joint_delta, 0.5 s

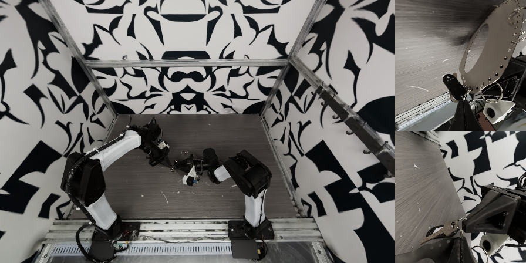R joints 34 113 39 65 -57 -78, 266 42 116, -2 100 -9, 33 9 94, 2. L joints -21 105 83 -68 38 -27, 265 79 129, -27 -57 -77, 18 -82 54, 1. Camera -54 -53 802, 63 -1 -78, -1 -100 1

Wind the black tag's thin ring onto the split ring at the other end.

R500505490467499500498 L496454468546480483499
